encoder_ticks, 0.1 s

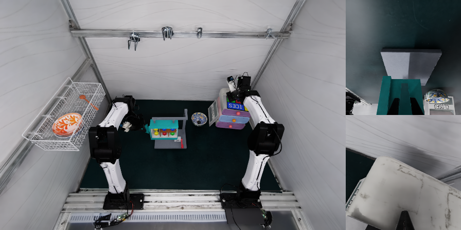R joints -3 120 116 -35 3 -25, 587 -346 241, 77 -10 -64, 18 -92 35, 0. L joints -2 110 97 -76 25 -92, 364 228 145, -1 -42 -91, 100 0 -2, 10. Camera -125 64 865, 64 -2 -76, -1 -100 1
2014,3413,3363,1650,2083,1766,0,2026,3304,3149,1182,2330,1006,10

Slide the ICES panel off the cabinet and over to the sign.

2022,3408,3362,1611,2077,1776,0,2026,3304,3149,1182,2330,1006,0
